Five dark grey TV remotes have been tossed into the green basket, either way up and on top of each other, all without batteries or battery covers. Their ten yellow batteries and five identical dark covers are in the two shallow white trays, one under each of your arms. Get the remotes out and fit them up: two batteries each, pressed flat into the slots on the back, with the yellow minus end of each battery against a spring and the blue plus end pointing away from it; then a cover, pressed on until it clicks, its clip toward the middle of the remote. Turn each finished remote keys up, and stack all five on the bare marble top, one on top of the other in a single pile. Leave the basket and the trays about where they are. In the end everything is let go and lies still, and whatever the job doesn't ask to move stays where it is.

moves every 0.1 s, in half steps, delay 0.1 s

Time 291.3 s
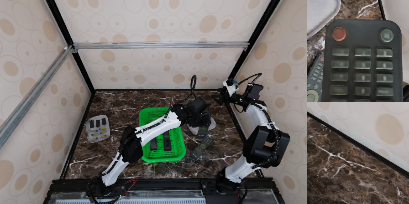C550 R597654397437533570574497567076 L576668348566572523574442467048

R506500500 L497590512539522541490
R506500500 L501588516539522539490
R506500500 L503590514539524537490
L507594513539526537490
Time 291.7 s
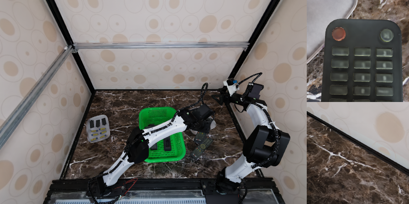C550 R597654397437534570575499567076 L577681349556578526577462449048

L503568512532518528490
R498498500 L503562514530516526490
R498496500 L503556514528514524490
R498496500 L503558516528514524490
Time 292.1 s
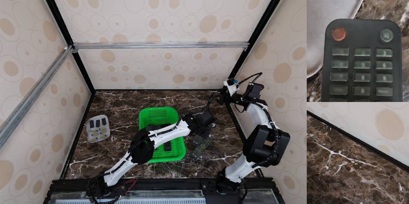C550 R598654397437535570574500567076 L578690349551581530573477436048

L501548512523510520490
L499542512519508517490
L499532512519506515490
L499534512517506513490
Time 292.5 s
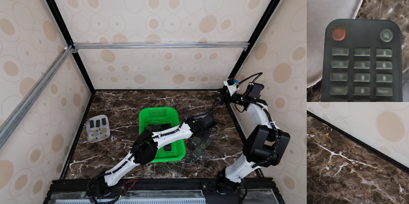C550 R597654397437534570574500567076 L579695349548582532569487429048

L499536510515504515490
L499538508515504515490
L497532508511502513490
L497526510513502511490
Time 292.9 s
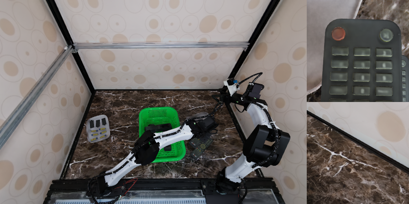C550 R597654397437534570574500567076 L580700349545583533567494426048

L499518510513502509490
L499518512513500509490
L495520508509498509490
L493520508507496509490
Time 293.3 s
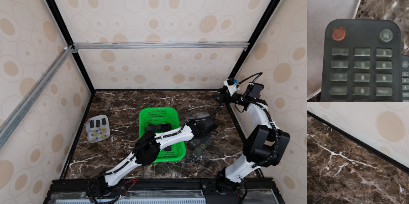C550 R597654397437534570574500567076 L580700349545582535565497424048

L493518508508496507490
L493516508506496506490
L493516508506496506490
L494514506504496506490
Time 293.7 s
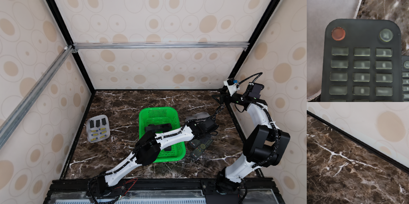C550 R597654397437534570574500567076 L580701350544582536565499424048

L496512504504496506490
L496508502
hold
L500490500
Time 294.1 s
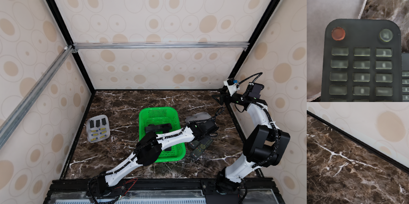C550 R597654397437534570574500567076 L579704350541583538566502425048

L500488502
L500488500
L502492500
hold
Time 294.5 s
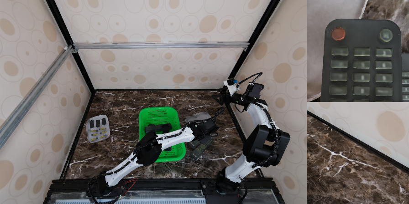C550 R597654397437534570574500567076 L579703350541583538566502425048

L500496500
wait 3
L505502492
L507504484
L517514465498502498490
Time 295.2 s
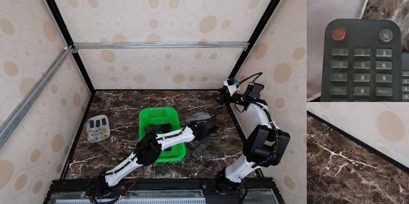C550 R597654397437534570574500567076 L580703350541583538566502425048

L521522453
L519522459
L515530465
L510532479
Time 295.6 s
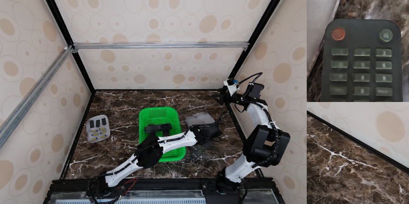C550 R597654397437534570574500567076 L583704342543582537563501423048

L507538484
L503536490
L502538496
L500542494
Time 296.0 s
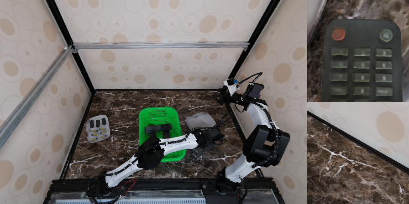C550 R597654397437534570574500567076 L584705341544582537564501423048

L500546496
L498544498
L498542498
L498540498
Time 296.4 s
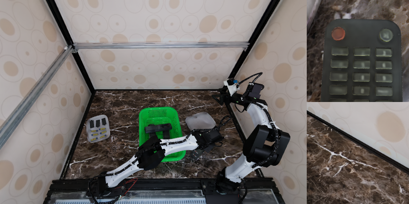C550 R597654397437534570574500567076 L584708340543582537565501424048

L498536498
L498536498
L496534498
L496532498
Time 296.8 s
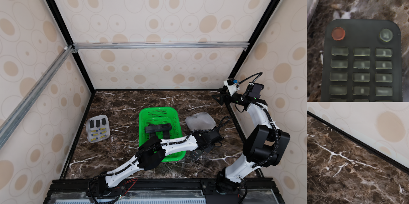C550 R597654397437534570574500567076 L585709340544582538565501424048

L496530498
L496528498
L496528498
L496526498
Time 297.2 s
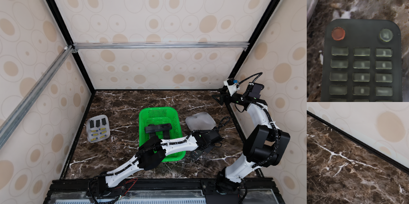C550 R597654397437534570574500567076 L585711340543582538565501424048

L496518498
L498508500
hold
hold
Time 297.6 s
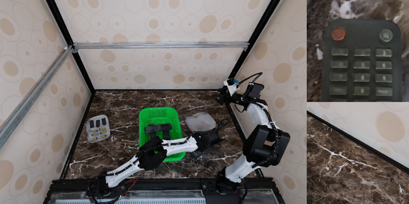C550 R597654397437534570574500567076 L584713340543582538565501424048

hold
hold
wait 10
L498498500500500500526
L498498500500500500526
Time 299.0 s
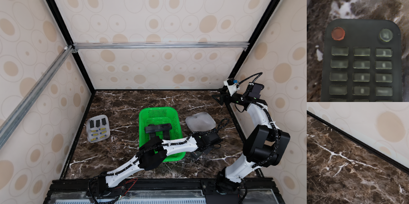C550 R597654397437534570574500567076 L584713340543582538565501424049

L498498498500500500523
L504488500
L506486502
L506486502
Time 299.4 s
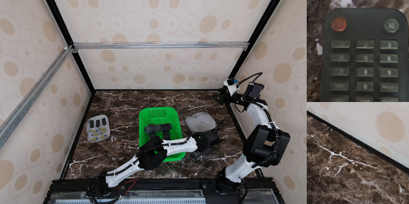C550 R597654397437534570574500567076 L583715340541583537565502424072

L506486502
L506486500
L504476500
L502468498
L491448489
L483426481
L472416472
L464420465
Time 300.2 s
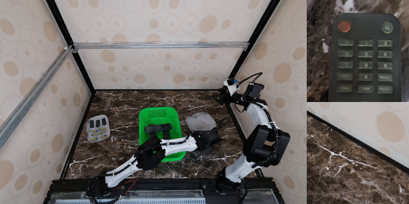C550 R597654397437534570574500567076 L582706338543582538565501424072

L466450467
L470476474
L479502482498498506500
L483516489497498508500
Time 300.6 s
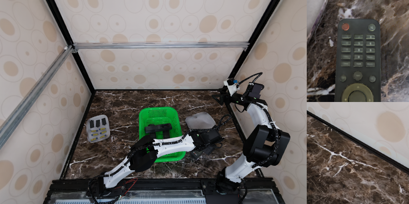C550 R597654397437534570574500567076 L578697334545581538565500424072

L488516493498498506500
L492514495
L492512495
L492512495
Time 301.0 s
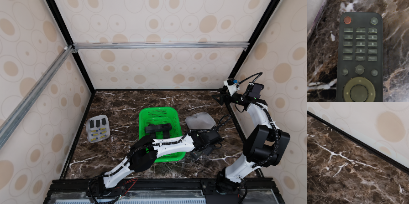C550 R597654397437534570574500567076 L578697334544581538565500424072

L494512496
L496506496
hold
hold
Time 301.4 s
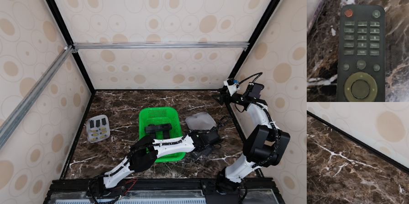C550 R597654397437534570574500567076 L577699333542582538566501425072

hold
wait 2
L496488504500502502492
L490476505500504504492
L475452512501510508495
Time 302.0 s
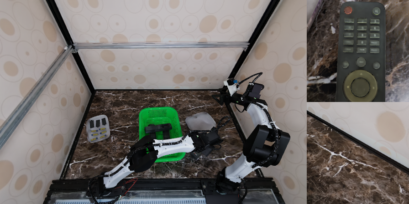C550 R597654397437534570574500567076 L576699333541583537566502425065

L465424517501514510500
L452410529501518512500
L439412538499520512500
L435434533499520514500
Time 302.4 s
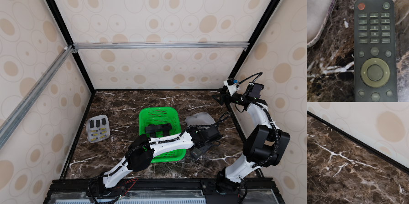C550 R597654397437534570574500567076 L570689337538585536562506422065

L428466531497522518500
L428484529495524518500
L422496530493526518500
L415502534493526516500
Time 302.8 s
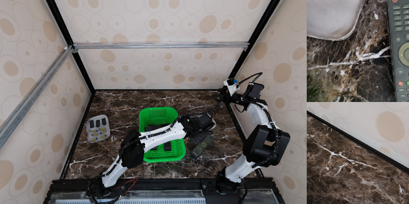C550 R597654397437534570574500567076 L558683343534588533556510418065

L417504534493526514500
L421502532493528512500
L450500520494524506500
L451502518494524506500
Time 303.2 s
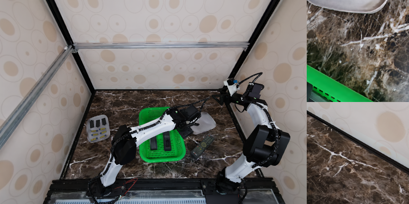C550 R597654397437534570574500567076 L544683351530591530550512414065

L446504522492524505500
L432506527492526505500
L446502522492520503500
L444502522492522501500
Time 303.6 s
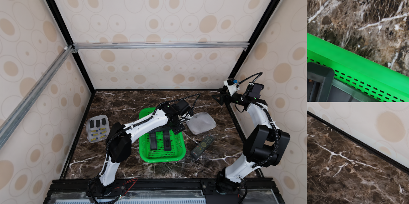C550 R597654397437534570574500567076 L533683356528593525544511411065

L446502522492524501500
L436506523490528501500
L453504517492522501500
L451516516492522499500
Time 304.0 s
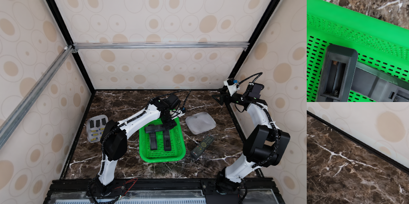C550 R597654397437534570574500567076 L523683362528594522538510408065

L455528515492524499500
L455534515490526497500
L471522516494522496500
L483524515494520494500
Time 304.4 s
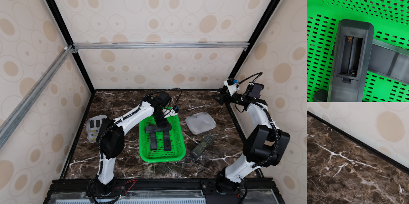C550 R597654397437534570574500567076 L514688365526595516532507405065

L495526510497520492500
L498532506495518492500
L498532506494516494500
L495526510495512492500
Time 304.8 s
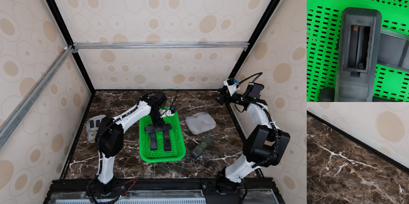C550 R597654397437534570574500567076 L512691366528595514526507404065

L501522508497512492500
L504526504494510494500
L504526502494510494500
L504526504494510494500
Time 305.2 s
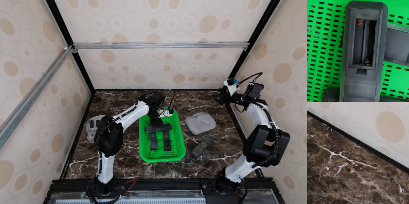C550 R597654397437534570574500567076 L511693367529595514524507403065

L500532504492510493500
L504526502492508493500
L506524500492508495500
L510520499492506495500
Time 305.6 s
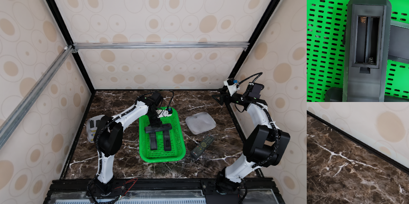C550 R597654397437534570574500567076 L509694368530595514523507403065

L510520497492506495500
L510520497492506495500
L510520497492506495500
L508520499492506495500
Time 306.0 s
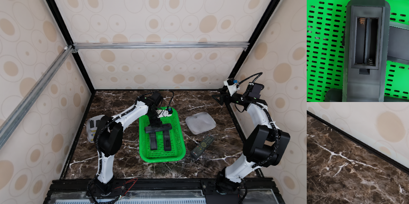C550 R597654397437534570574500567076 L510694368531594513521506402065

L504518500494504498500
L502510500
hold
hold
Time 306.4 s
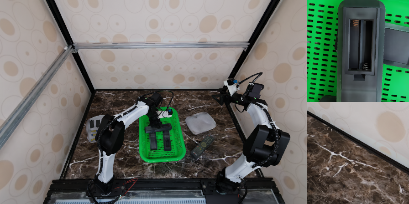C550 R597654397437534570574500567076 L511697368532594509520503402065

hold
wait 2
L498510500
L498520502
L496544502500502502500
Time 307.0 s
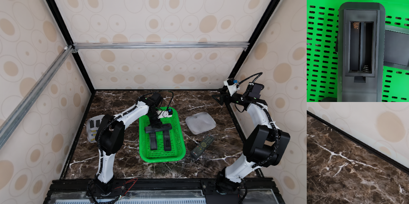C550 R597654397437534570574500567076 L511698368532594510520503402065

L496556504
L498554506500504502500
L497550508498502502500
L499542508
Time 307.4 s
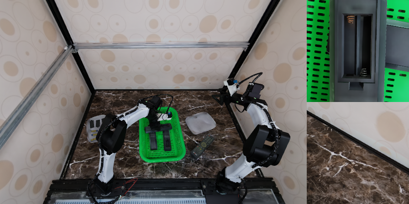C550 R597654397437534570574500567076 L510705368531595508518502402065

L500536506498502502500
L498534502
L498526502
L498522500
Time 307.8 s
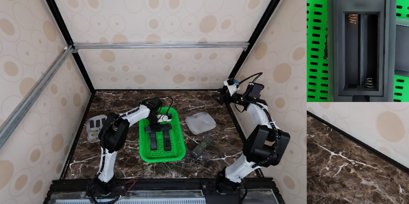C550 R597654397437534570574500567076 L510709368531595508517502402065

L496522500496500502500
L496528498496500504500
L494528498494500504500
L496524498
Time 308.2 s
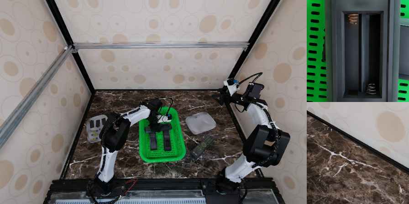C550 R597654397437534570574500567076 L511712369531595507517501401065

L496518498
L496512498
L496510498
L496510496
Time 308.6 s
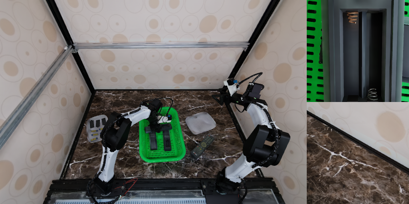C550 R597654397437534570574500567076 L511713369530595506517501401065

L494512496
L494512496
L494510496
L496506498
hold
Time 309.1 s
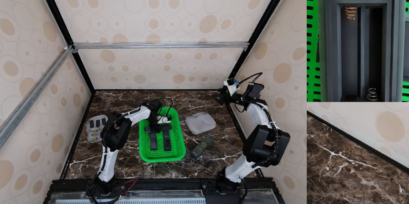C550 R597654397437534570574500567076 L510714368530595505517500401065

hold
L500500498500500502460
L500500498500500502460
L500500500500500502460
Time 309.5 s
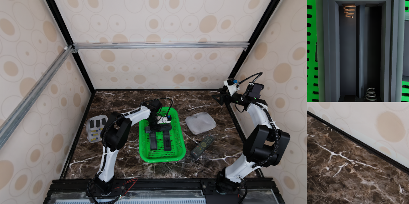C550 R597654397437534570574500567076 L510714368530595505517500401047

L500500500500500502460
L500500500500500502460
hold
hold
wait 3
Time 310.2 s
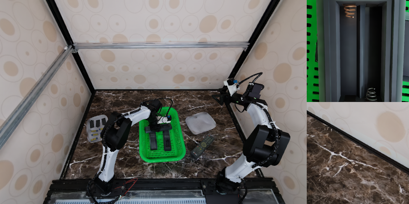C550 R597654397437534570574500567076 L510714368530595505517500401047

hold
L500488502
L498476502
L498466502
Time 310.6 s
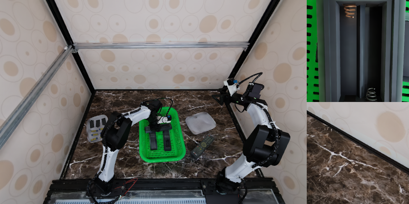C550 R597654397437534570574500567076 L510714368529596505517500401047

L500456502504498498490
L504432502506500494490
L504410502509500493490
L500374502511498491490
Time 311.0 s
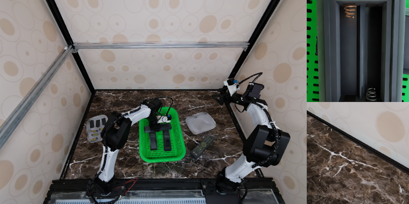C550 R597654397437534570574500567076 L509711368527596503517498402047

L496346500513496489490
L475334488513488489490
L456336477511482491490
L430372467506474494490
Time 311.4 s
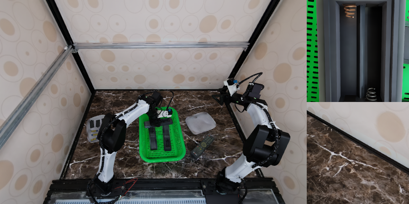C550 R597654397437534570574500567076 L508692368530595508519502402047

L418402464504470496490
L417430462502470496490
L413458458500470498490
L413472458500470496490
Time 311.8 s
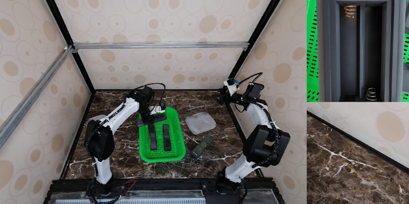C550 R597654397437534570574500567076 L495682363529595512532502405047

L413478460502470496490
L440476472504478494490
L444478476506478494490
L438484473508478495490
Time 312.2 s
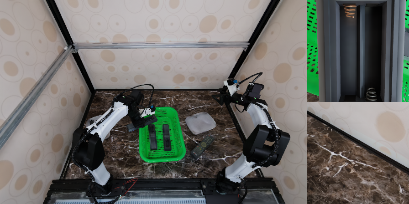C550 R597654397437534570574500567076 L483681358526595514544501410047

L422492466506474494490
L438484475508478495490
L441482480510478495490
L437488477510478495490
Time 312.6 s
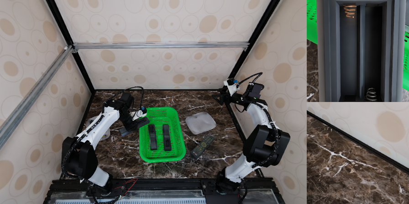C550 R597654397437534570574500567076 L472682353525596516554500416047

L424498468508474495490
L441492478508480495490
L449500480510482495490
L449514480508482495490
